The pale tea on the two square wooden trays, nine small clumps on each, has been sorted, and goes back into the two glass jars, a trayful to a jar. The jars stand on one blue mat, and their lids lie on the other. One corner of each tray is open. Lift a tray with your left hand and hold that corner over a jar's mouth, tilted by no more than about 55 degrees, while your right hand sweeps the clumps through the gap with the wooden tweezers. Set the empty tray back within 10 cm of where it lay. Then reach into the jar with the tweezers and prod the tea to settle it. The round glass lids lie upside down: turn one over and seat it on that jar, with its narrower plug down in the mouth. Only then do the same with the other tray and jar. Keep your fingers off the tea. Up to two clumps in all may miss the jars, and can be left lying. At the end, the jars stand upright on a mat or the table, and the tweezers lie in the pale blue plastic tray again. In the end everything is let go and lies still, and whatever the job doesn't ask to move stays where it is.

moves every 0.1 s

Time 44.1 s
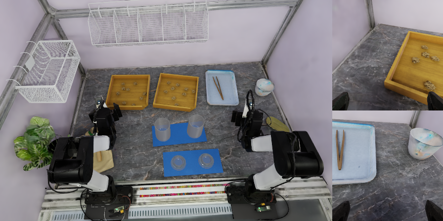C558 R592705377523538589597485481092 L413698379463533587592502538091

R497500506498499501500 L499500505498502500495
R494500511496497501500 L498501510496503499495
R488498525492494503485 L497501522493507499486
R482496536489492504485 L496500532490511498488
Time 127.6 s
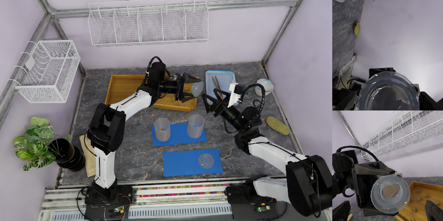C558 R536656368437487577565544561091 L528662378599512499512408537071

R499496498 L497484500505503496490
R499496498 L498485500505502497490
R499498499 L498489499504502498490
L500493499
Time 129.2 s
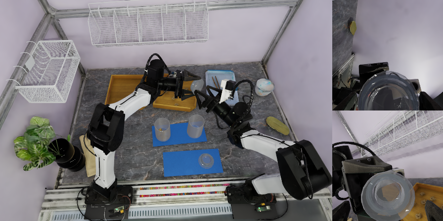C558 R529657374437486576565545561091 L527658378599510496510406532071

R495497509
R496498508
R496497507
R495496506
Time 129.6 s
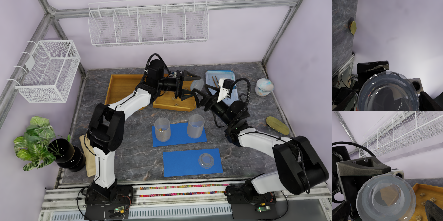C558 R528657376438487577565546561091 L527658378599510496510406532071

R497496505
R499496503
R500496502
R500496502
R500496502
R500496502
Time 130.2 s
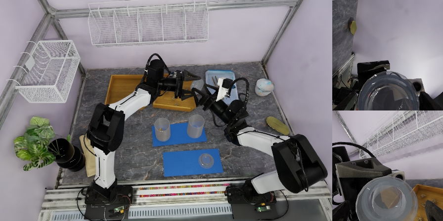C558 R527657376438486577565546561091 L527658378599510496510406532071

R500497502
hold
hold
hold
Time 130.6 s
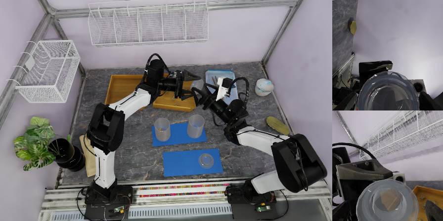C558 R527656377438485577565544561091 L527658378599510496510406532071

hold
hold
R500500500500500500472
R500500500500500500472
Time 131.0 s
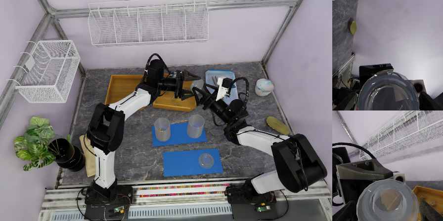C558 R527656377438485577566544561075 L527658378599510497510406532071

R500500500500500500485
R499500499500499500492
R499500499500499500492
R499500499500499500492
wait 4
L500500500500500500520
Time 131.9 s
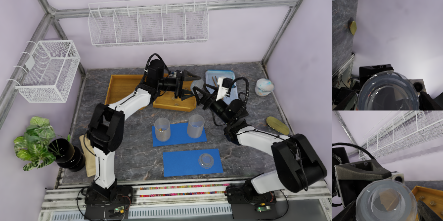C558 R527656377438486577566544561072 L527658378599510497510406532071

L500500500500500500520
L500500500500500500514
R501498499 L500502501
R501497500 L501504501
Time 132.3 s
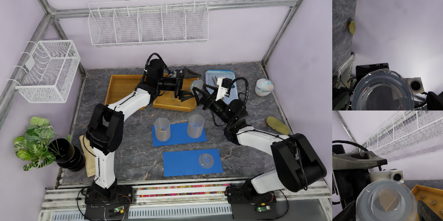C558 R527657377438486577566544561071 L527657378600509497510405531089

R501497500 L501504501
R503497498 L497504503
R505496496 L494504504
R509496491 L485505509
R512495486 L476505512
R507498482498499495490 L468507513501500503500
R500501482496497491490 L466510510503500506500
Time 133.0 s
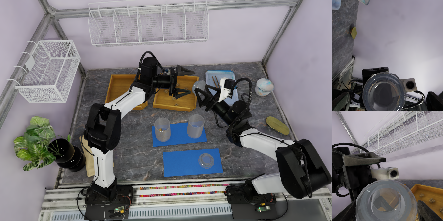C558 R529656375437487577566544561071 L521658382600510500509405531089

R488509483492495484490 L465513506507499512500
R480517485489494480490 L464510502511499515500
R472519486487493476490 L463507500514498518500
R470519485487492475490 L460509501516497520500
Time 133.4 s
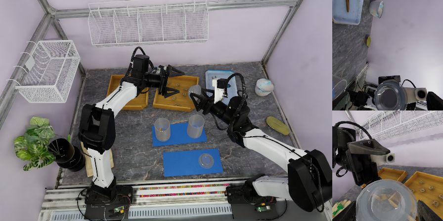C558 R522658370431506572569537563071 L508662385597524507522405522089

R473520485487493474490 L459514502516496522500
R476521485487494473490 L458518503515495523500
R478523485487495473490 L458520503514495524500
R478525486487495472490 L458518503515495524500
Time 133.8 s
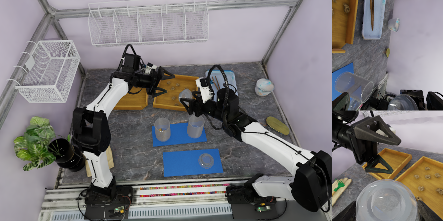C558 R512660365429529564570527566071 L495667387589542518541409511089

R479530486485495471490 L458515505516495524500
R480532486485495471490 L458513505516495523500
R481530485485495471490 L457515505516495523500
R482528484486495471490 L456519505514495524500
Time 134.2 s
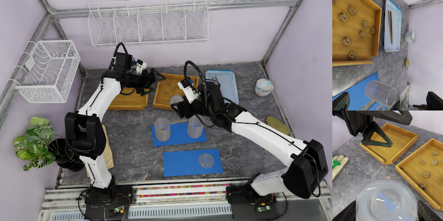C558 R503665362435554553571517569071 L483669390576556532559420499089

R482527483486495471490 L456522505513494524500
R484527482486495471490 L456522506513494524500
R486527481486495471490 L456521506514494524500
R487527481486494471490 L455517509515494524500
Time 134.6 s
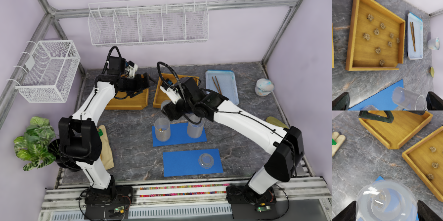C558 R493669359447574542568508573071 L470675391560567544576435495089

R489527480486494470490 L455515511517494524500
R490526479486494470490 L455513513517494523500
R495524479487495473490 L457512513517494523500
R502522480489496476490 L461509514516495521500
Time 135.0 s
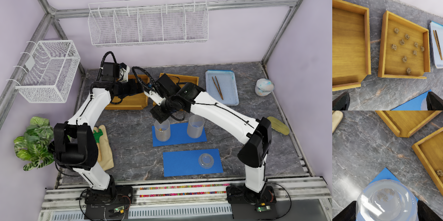C558 R484673356462587531564501577071 L457679392541571557589454492089

R509519482490498480490 L469506512514496517500
R513515486493499485490 L473504511512497515500
R514511489495500489490 L477502510510497513500
R513509491497500492490 L480502509509497511500
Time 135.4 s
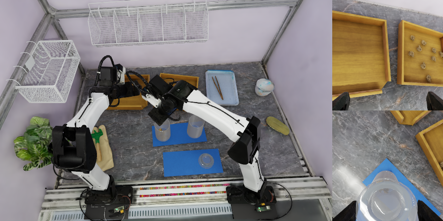C558 R484676353470592526563498578071 L450682394529570566594468492089

R509507493498500494490 L482501507507498509500
R507506494498500495490 L484502506506498508500
R507506494498500495490 L487500505505499506500
R506506495498499495490 L489501504505499506500
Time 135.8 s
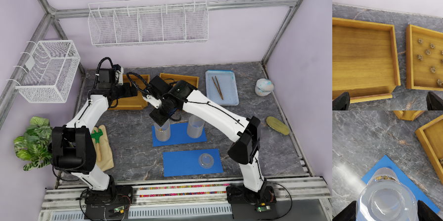C558 R486676352473593525563497578071 L446682396524568569596474492089

R504505496499499497490 L489501503505499506500
R502503498 L488502503504498506500
R500502499 L490501503503499505500
R500503499 L493500503502499503500
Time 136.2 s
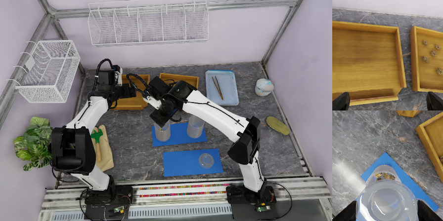C558 R486677352475594525562496578071 L444683396521567572597479492089

R500502500 L495500502
R500502500 L496501501
R500502500 L497501501
R500502500 L497501500
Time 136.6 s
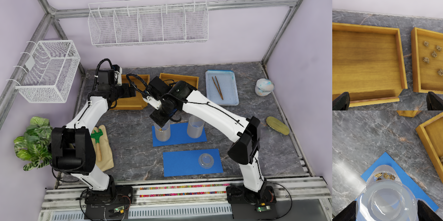C558 R486677352475594525562496578071 L443682397520566572598479492089

R500502500 L497501500
R500502500 L498501500
hold
hold
